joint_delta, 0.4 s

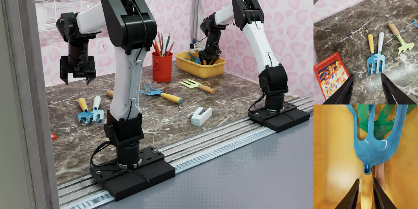R joints -17 136 111 -48 -1 -27, 503 -454 27, 27 -6 -96, 16 -98 10, 31. L joints 1 78 56 -37 9 21, 340 284 154, 52 -15 -84, -37 -93 -6, 58. Camera -725 739 562, 74 -54 -40, -59 -81 1

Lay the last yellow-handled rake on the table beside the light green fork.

R504499489520512501499 L500500500500500500499
